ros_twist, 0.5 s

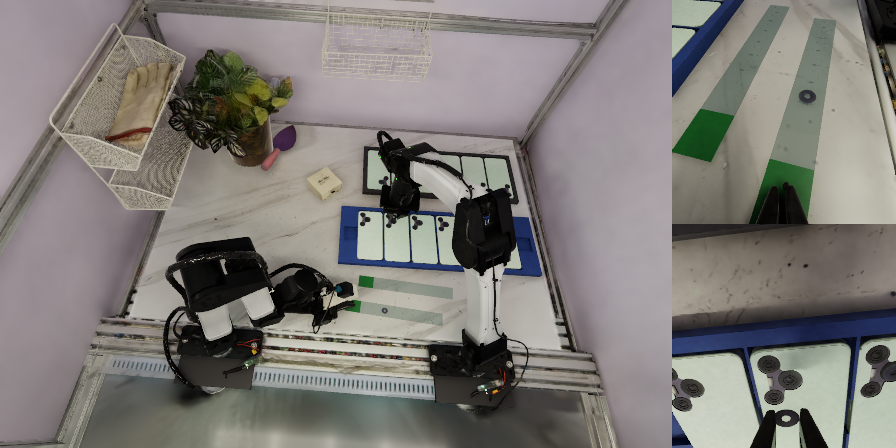R 373 -116 57, 0 0 -100, -8 -100 0, 13. L 117 -3 14, 16 -86 -49, -98 -18 -1, 3. Camera -158 34 919, 49 1 -87, 7 -100 2

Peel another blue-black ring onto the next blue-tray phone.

right_twist: {linear: {x: 0.002, y: -0.003, z: -0.011}, angular: {x: 0.00, y: 0.00, z: 0.00}}
right_gripper: {position: 0.006}
left_twist: {linear: {x: 0.000, y: 0.000, z: 0.000}, angular: {x: 0.00, y: 0.00, z: 0.00}}
left_gripper: {position: 0.004}
